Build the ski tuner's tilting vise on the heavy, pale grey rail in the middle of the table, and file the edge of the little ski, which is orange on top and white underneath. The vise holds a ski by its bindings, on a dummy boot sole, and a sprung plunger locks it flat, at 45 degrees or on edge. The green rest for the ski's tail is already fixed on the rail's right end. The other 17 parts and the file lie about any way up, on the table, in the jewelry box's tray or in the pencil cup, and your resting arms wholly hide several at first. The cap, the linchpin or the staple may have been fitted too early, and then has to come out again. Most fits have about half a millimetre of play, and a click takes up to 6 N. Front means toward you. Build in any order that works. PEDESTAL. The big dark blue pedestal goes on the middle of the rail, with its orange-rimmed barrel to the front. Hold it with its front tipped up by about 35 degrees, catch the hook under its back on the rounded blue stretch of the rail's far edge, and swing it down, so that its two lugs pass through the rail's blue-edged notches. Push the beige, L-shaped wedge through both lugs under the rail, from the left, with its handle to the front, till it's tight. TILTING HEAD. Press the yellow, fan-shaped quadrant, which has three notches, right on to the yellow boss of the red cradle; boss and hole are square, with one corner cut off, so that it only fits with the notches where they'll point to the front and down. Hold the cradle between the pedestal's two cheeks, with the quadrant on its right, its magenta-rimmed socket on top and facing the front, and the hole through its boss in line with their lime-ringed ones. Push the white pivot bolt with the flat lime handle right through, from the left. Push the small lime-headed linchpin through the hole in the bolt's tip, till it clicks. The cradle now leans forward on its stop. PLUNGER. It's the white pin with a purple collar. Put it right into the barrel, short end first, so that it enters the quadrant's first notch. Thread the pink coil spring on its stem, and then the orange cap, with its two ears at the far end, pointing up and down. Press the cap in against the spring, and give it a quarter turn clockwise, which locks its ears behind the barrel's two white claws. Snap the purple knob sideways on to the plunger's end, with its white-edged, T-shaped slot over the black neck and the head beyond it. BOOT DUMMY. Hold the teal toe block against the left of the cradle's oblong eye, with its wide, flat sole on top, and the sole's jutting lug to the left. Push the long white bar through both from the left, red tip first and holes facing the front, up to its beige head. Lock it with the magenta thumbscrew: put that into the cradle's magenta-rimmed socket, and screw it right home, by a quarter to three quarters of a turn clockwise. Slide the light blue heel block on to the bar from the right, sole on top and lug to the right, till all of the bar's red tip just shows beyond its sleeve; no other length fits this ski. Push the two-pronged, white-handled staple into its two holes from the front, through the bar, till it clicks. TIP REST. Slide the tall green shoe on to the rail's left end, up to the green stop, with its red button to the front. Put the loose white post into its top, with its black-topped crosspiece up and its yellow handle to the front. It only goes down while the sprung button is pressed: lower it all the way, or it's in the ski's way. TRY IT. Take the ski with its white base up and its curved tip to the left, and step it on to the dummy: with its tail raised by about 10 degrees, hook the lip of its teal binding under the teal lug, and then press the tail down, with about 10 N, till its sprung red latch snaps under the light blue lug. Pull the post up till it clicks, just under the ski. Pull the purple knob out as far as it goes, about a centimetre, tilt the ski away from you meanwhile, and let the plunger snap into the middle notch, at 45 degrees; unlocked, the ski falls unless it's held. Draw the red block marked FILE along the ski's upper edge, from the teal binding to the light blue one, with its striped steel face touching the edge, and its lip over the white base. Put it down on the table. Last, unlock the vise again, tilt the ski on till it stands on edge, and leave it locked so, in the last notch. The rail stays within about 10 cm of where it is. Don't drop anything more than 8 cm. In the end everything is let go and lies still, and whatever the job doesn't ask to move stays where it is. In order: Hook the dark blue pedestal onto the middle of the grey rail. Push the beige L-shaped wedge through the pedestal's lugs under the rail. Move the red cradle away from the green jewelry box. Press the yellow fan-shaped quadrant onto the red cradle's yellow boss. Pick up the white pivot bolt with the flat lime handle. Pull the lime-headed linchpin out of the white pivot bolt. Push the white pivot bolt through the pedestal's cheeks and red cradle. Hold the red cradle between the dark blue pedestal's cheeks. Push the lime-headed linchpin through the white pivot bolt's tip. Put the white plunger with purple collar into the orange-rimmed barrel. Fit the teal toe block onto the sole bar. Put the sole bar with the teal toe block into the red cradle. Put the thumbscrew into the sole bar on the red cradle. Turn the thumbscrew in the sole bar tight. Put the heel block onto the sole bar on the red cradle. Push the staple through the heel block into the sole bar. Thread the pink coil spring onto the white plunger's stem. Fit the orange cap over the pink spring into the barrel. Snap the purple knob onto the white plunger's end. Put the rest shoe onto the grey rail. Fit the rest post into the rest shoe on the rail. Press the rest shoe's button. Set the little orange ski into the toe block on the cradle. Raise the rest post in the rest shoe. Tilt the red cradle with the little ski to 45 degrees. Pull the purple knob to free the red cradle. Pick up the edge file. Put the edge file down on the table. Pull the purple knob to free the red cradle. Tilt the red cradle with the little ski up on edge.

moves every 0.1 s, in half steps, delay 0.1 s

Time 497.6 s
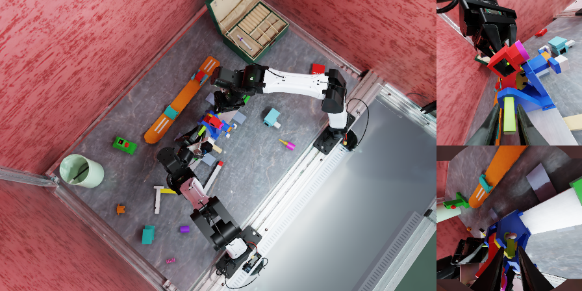C578 R498795345459589480585546525021 L483799330547520586563561452025

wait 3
R512476508 L506498502499502502500
R526450517 L511496504501506503500
R526448517 L511494504503506503500
R534428519505500504500 L496490486503504503500
R543422522507500504500 L482490465502500501500
R550424522508500502500 L476488452501500498500
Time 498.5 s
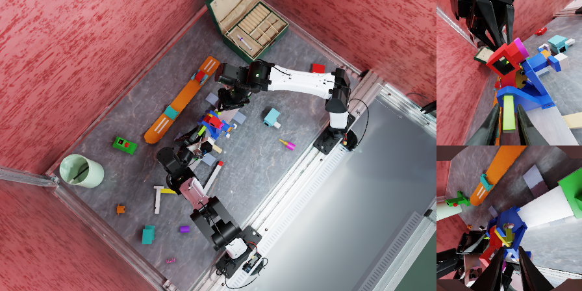C578 R504787345459589480585545526021 L481800329546521586563561451025

R555426532510498501500 L489480444501498492500
R558432542515496500500 L512470443500498487500
R562438547517496499500 L527464443499498483500
R548456539513496498500 L524464459502498486500
R547462549518494497500 L521464461501496484500
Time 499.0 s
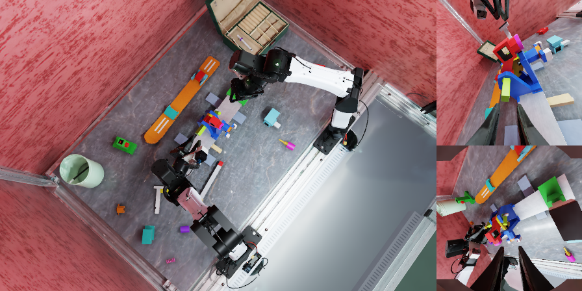C578 R514774351457589484584546530021 L479799319542521588570554454025

R548466560520492496500 L522466457500494479500
R554466574525492495500 L525462449500490475500
R544470560521494499500 L521462461504494482500
R542476564522492497500 L521460462504492482500
R542482570524490497500 L521462461502492480500
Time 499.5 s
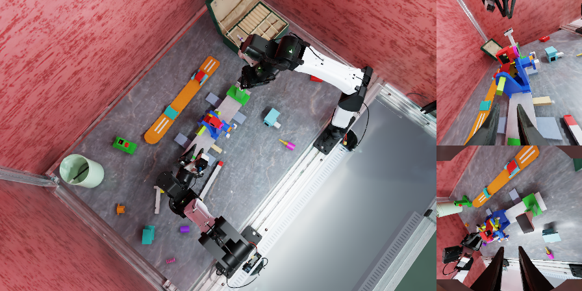C578 R522769360459591491583541538021 L481796312538519591580543458025

R543486588527490496500 L524464451499488477500
R535490572523492495500 L520464464501492484500
R530494571523490495500 L518466464502492482500
R526500576523488495500 L517472461500490479500
R528510589523486493500 L520474450497486476500
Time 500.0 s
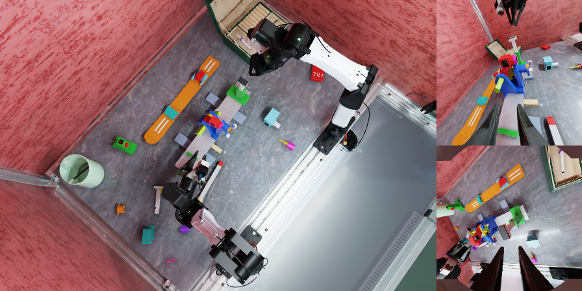C578 R529768373461592500582534547021 L483793304532516593588530464025

R523510577521490494500 L519472462499490483500
R515522576520490492500 L518472464500490481500
R510534579520488490500 L519482460495488475500
R510546592521488488500 L522488450493486470500
R507546582516492488500 L519486462495490477500
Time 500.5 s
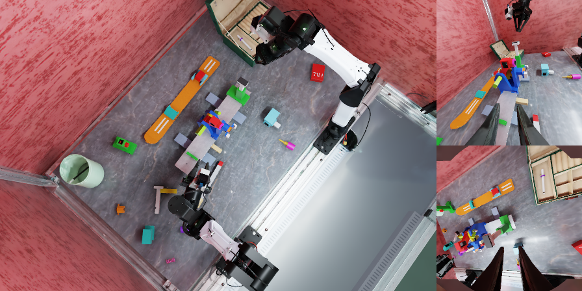C578 R534770386463593509579526555021 L486788296526514596594519472025

R503554581514492488500 L518488464495488477500
R499558582514490488500 L519494460492488472500
R500566590515490486500 L522494450491486470500
R500556578513494487500 L519492462493490475500
R497560575512494489500 L516502478493496481500
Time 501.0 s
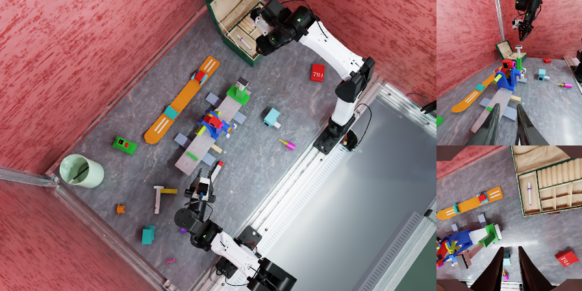C578 R535778399469594514578517560021 L488783288518513597598508481025

R494564576512492489500 L514514490495500484500
R493574586514492488500 L513514494497502489500
R495566574510496489500 L512508495500502494500
R491570568509496490500 L510504495
R484572568509496490500 L509498497
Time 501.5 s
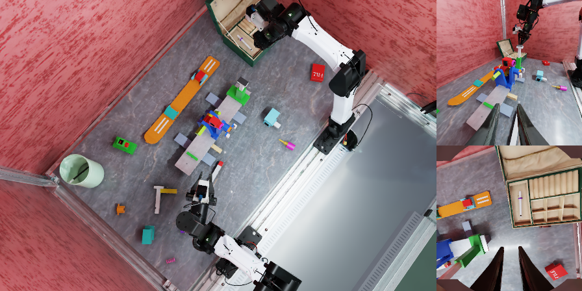C578 R535787409473595518576509565021 L488785287518515597598500482025

R481580572509496490500 L507494498
R485574565507498490500 L504494499
R484566556507498492500 L503496499
R485554548506498496500
R484550543506500496500
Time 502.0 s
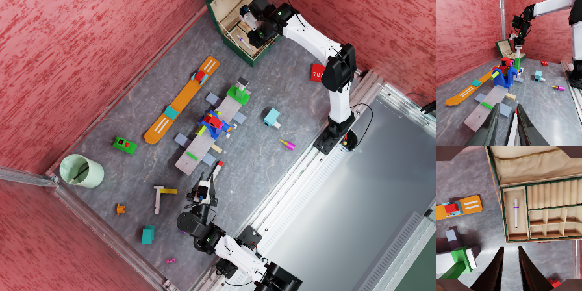C578 R531798417476595520574504568021 L489785287519514597598500481025

R485548541506500496500
R488544538506502496500
R489536534
R488532530
R489532528
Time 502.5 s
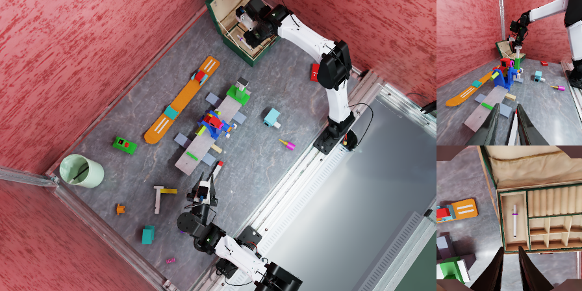C578 R529803420477595522573502568021 L489785287519514597598501481025

R489534528501500496500
R489534528
R489528526
R493520523
R495514522
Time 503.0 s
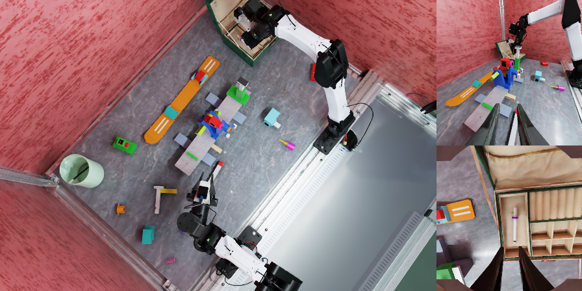C578 R528806421478595521573502569021 L489785287519514597598501481025

R495512522
R495512522
R496512518
R501510511
R504506508
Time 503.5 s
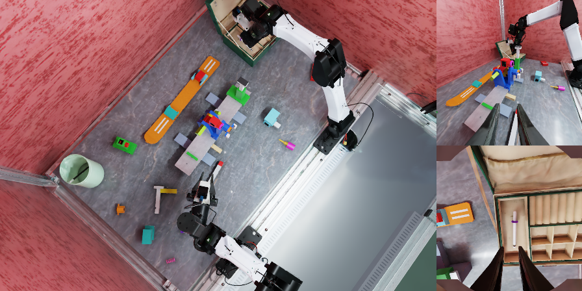C578 R527808423478595522573501569021 L489785287519514597598501481025

R503500505
hold
hold
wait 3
R498520508504502501500
R497534516505502504500
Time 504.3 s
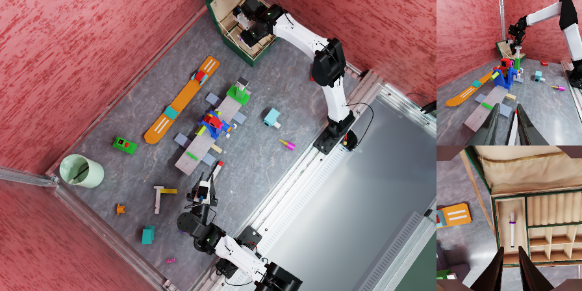C578 R527808424478595523573500568021 L489785287519514597598501481025

R498548520505504504500
R503550518504504501500
R500544515
R497536510
R498532506
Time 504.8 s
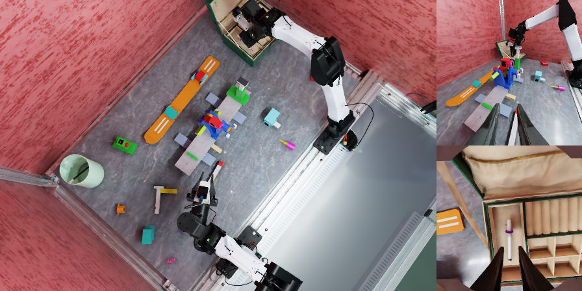C578 R526814428476593527574500567021 L489785287519514597598501481025

R502526501
R503528497
R503530497
R503534497
R505536497
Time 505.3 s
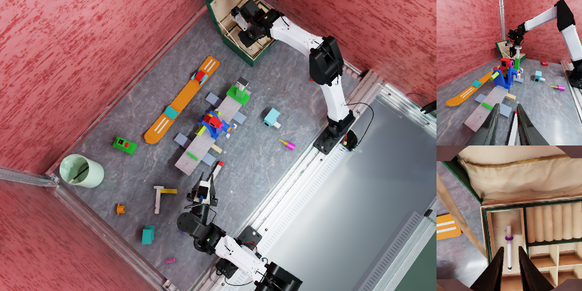C578 R525816429475593528574499567021 L489785287519514597598501481025

R506530494
R506524494
R509518492
R509518492
R509518492
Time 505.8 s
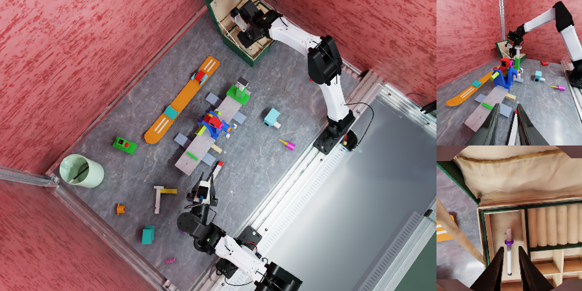C578 R524818430475593528574499567021 L489785287519514597598501481025

R509518490
R509514492
R504508495
hold
hold
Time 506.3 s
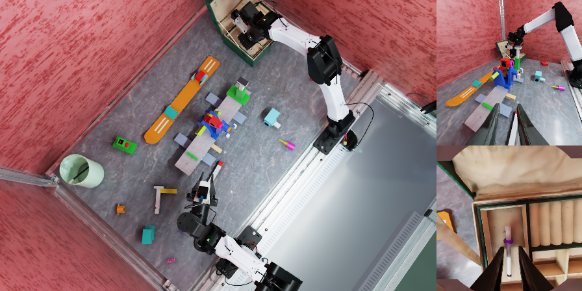C578 R526820429477594527574499567021 L489785287519514597598501481025

hold
R500500500499502502479
R500500500499500502479
R500500500500500500493
R500500500500500500493
R500500500500500500493
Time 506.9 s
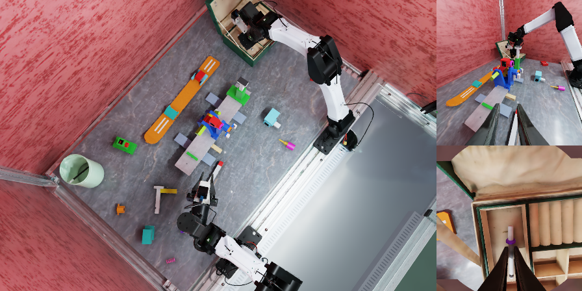C578 R526820429477594527574499567007 L489785287519514597598501481025

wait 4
R501468498 L505480516496492513500
R501436498 L510460533494484525500
R496402480498500508494 L513440544494476538500
R489376463497500516494 L502430547495466542500
R491374444494500519494 L487448540493462535500
R491366436493500523494 L479464533490462530500
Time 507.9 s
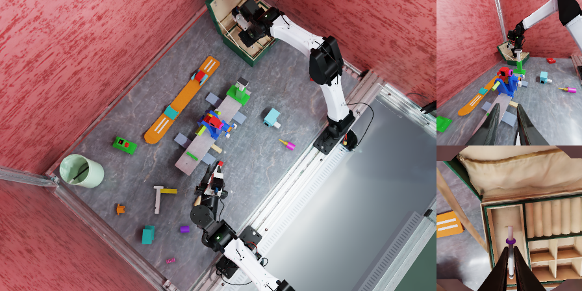C578 R527811426477594524576502565007 L496775294509517598597522487025

R485366434493498527494 L474470529489464528500
R483390442495498523494 L477476520493470523500
R482398438493496523494 L479470519495472523500
R484400434491498522494 L482468522496472524500
R484392426489498526494 L489458526498474527500
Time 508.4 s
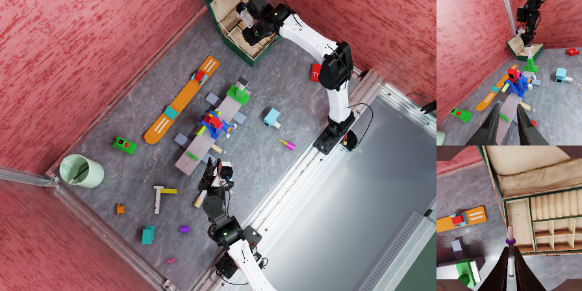C578 R526797418468592520576512564007 L495772298492524597593535499025

R484398438492498525494 L486460523501478523500
R484392434492496525494 L482464522500476525500
R483394429489496526494 L484466522498474525500
R482392420488496525494 L493458527499476529500
R485404430490496524494 L489458522501478523500
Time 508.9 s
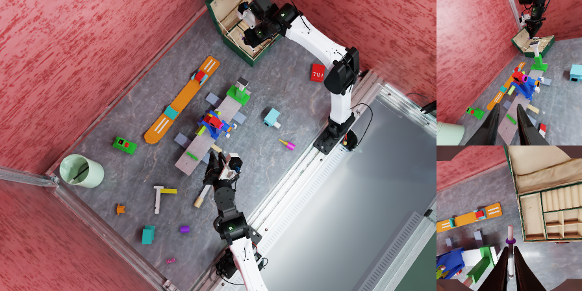C578 R524786408459590514575524562007 L497769303480525595587549506025

R484400426490496524494 L485462520503476524500
R485402422488496525494 L486464523502474526500
R482396412485494527494 L493460529503476528500
R484406426488494525494 L490454524507478523500
R483408423486494525494 L486448523509476524500
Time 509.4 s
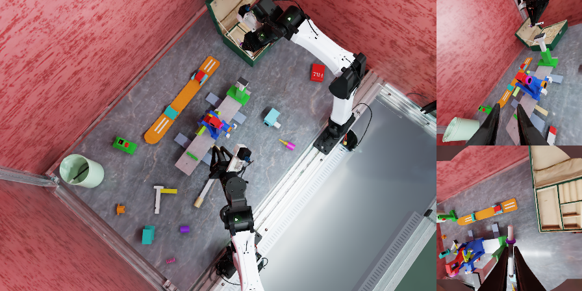C578 R521775397450586507571536560007 L497769307467526591578562510025

R481412416484494524494 L490446524510476526500
R476410404481494525494 L496446530510476528500
R481416416484494524494 L494452525512480523500
R479416415483494526494 L492450525512478523500
R475420414481494525494 L492448525513478525500
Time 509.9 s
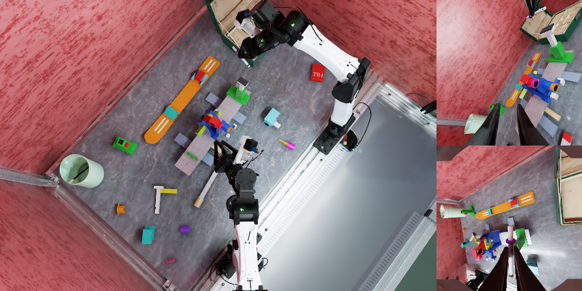C578 R516767385443582498567548556007 L498768311455523586566574515025

R466420403477492526494 L500448532512478527500
R472426417481492525494 L498452525512480521500
R468428418481492525494 L499452523512478523500
R463432419479492527494 L499452523512478523500
R455434406476490528494 L503454528511476525500
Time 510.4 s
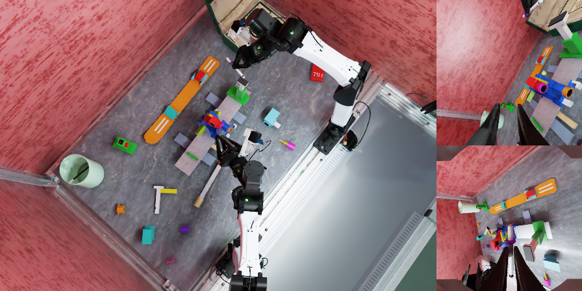C578 R510763372437577486563560550007 L499766316444517581551584518025

R463440421481490525494 L501460523512480521500
R462452423479490525494 L498458512513486513500
R458458421476490522494 L494456504515490505500
R451464411474488523494 L497458503516494501500
R459460424478488522494 L501464504515496499500
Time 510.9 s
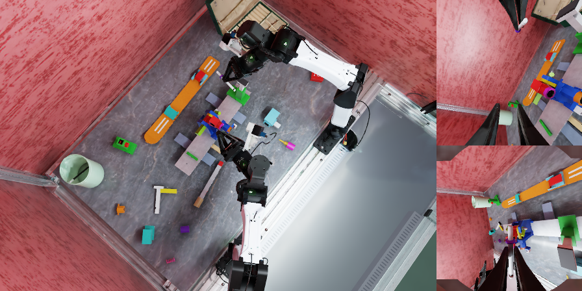C578 R502761358433569473556571543007 L499765318438512577541589520025

R456472427477488520494 L503466505515496499500
R452476428475488519494 L503472505511498497500
R446482420473486519494 L503484505507498498500
R453486430478486516494 L501498503
R456490440479486512494 L501506503
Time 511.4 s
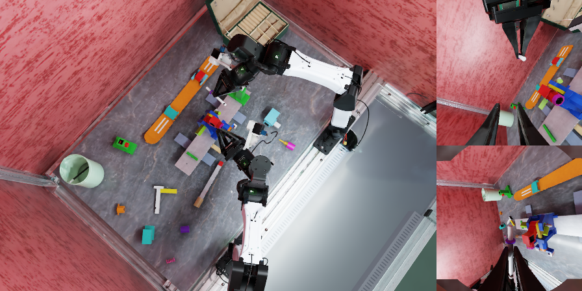C578 R494762346431560460550580534007 L499760319436506577541587527025

R462490448482488511494 L502506501
R466490449484488512494 L502504501
R472488451486488512494
R478486457486488510494
R480484464489490509494
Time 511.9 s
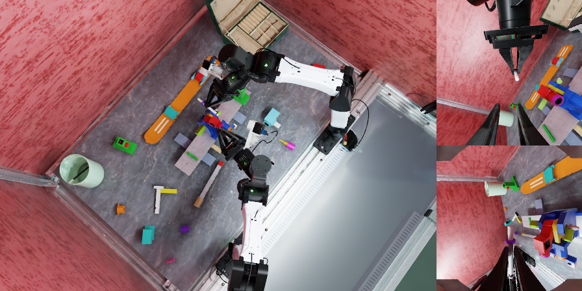C578 R488765339431555453548583529007 L499761319436507577541587527025

R483486467491490510494
R484486465491490510494
R486486466493488510494
R486486466493488508494
R488486471493490508494
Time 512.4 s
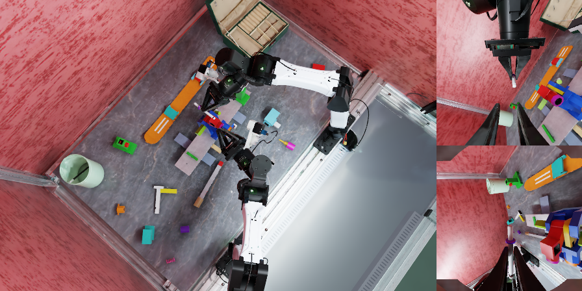C578 R486766337432553449546585526007 L499761319436507577542587527025

R492484474496492507494
R494478479497492510494
R498478480497492510494
R497480482498492508494
R497480482498492508494
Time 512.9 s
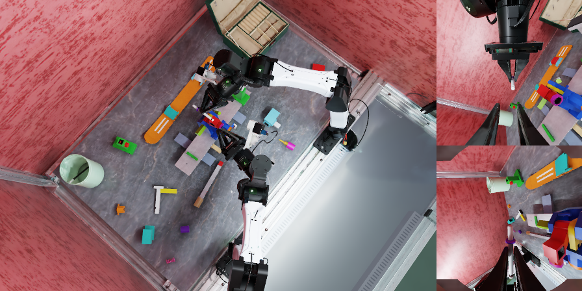C578 R485766335432551448546585525007 L499761319436507577542587526025

R499482485498494506494
R497484489500496506494
R498486493
R498488499
R499490502
